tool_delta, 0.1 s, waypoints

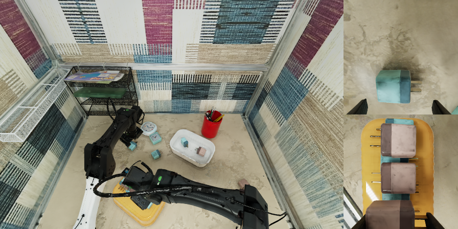R -110 691 214, -34 91 23, 54 -1 84, 60. L -223 784 524, -12 99 6, 56 2 83, 74. Camera 840, 1 73 69, 100 -1 0

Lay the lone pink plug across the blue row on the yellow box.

R497502502500500501459 L499500504500500500511
